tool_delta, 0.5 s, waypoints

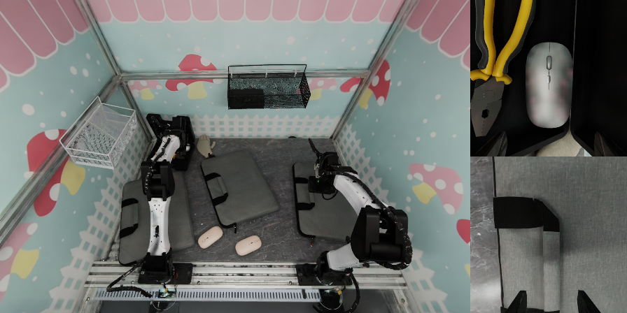R 365 781 450, 4 95 32, 99 0 -13, 42. L -299 796 738, -19 81 55, 9 -54 84, 72. Camera 883, 0 77 63, 100 0 0

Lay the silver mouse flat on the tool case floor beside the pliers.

R500500500500500500499 L494500559498500500499
